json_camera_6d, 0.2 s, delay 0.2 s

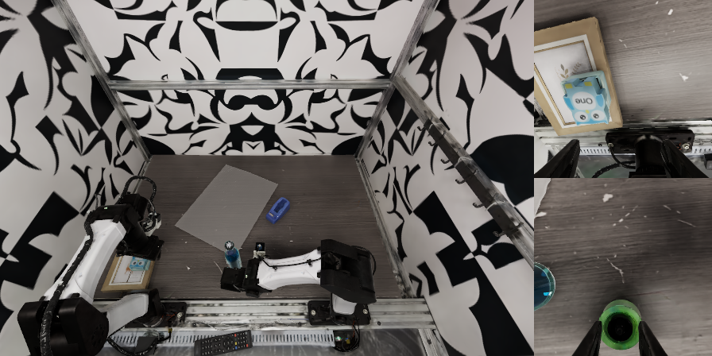R -30 352 810, 3 29 96, 100 7 -5, 31. L -403 256 753, -11 66 74, 98 18 -2, 73. Camera 887, 1 -63 -77
{"right": {"position": [-0.030, 0.352, 0.810], "rotation": [0.083, -0.956, 0.282, 0.996, 0.072, -0.049], "gripper": 0.031}, "left": {"position": [-0.403, 0.256, 0.753], "rotation": [0.151, -0.725, 0.672, 0.983, 0.184, -0.023], "gripper": 0.073}}

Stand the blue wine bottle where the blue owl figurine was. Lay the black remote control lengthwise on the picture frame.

{"right": {"position": [-0.030, 0.348, 0.806], "rotation": [0.085, -0.954, 0.287, 0.996, 0.073, -0.052], "gripper": 0.031}, "left": {"position": [-0.346, 0.293, 0.733], "rotation": [0.360, -0.634, 0.685, 0.926, 0.332, -0.179], "gripper": 0.073}}
